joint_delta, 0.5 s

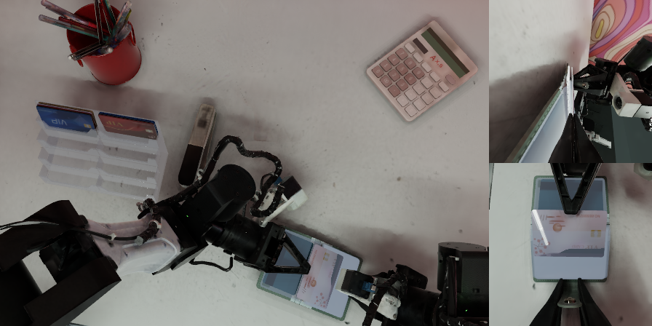R joints 10 76 20 -20 -36 -66, 178 -172 15, 11 62 -78, 98 -18 -1, 21. L joints -44 117 45 34 55 -59, 198 -75 45, -24 -90 -35, -6 -35 93, 0. Camera 158 -5 817, 23 6 -97, 18 -98 -1

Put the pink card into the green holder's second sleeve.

R500500500500501501479 L484523516517480488499
